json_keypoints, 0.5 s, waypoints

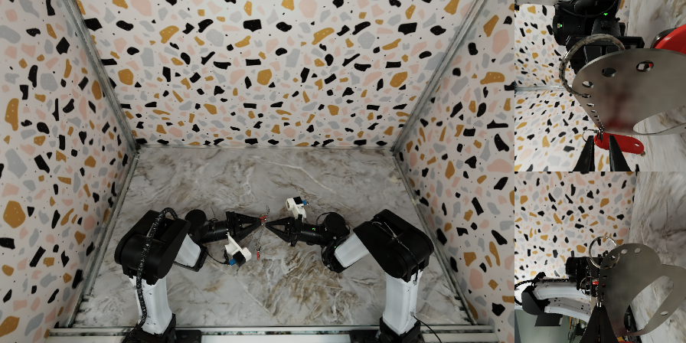R 290 16 136, 19 98 5, 5 4 -100, 2. L 299 55 136, 22 -98 2, 3 -1 -100, 14. Camera -115 75 875, 64 -2 -77, -1 -100 2
{"right": {"points": [267.9, -102.0, 129.8, 289.7, 15.2, 147.1, 290.8, 16.2, 125.5]}, "left": {"points": [272.3, 171.9, 133.9, 299.4, 54.7, 119.5, 298.2, 55.2, 153.4]}}

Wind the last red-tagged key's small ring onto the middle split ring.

{"right": {"points": [267.9, -102.7, 131.6, 289.6, 14.4, 149.2, 290.9, 15.5, 129.2]}, "left": {"points": [273.6, 169.7, 134.8, 301.4, 52.6, 120.2, 300.0, 53.1, 154.7]}}
